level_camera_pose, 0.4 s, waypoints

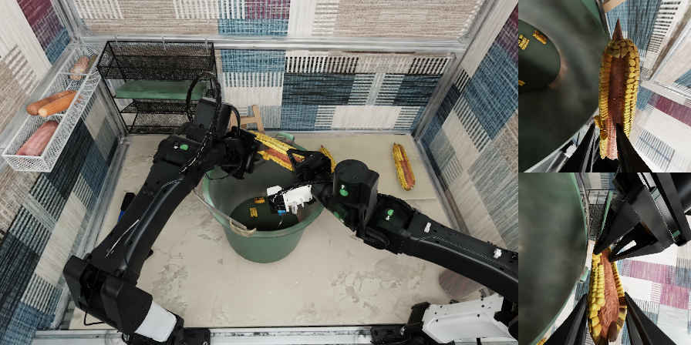R 84 538 456, -53 17 83, -19 -98 9, 47. L 13 550 489, 65 58 49, 28 -78 56, 26. Camera 885, 1 79 62, 100 -1 0
R521634364447517583481402509047 L503637372565558549528422556026

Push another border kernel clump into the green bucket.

R522634365449517584482402509003 L505632367572535561510409540000
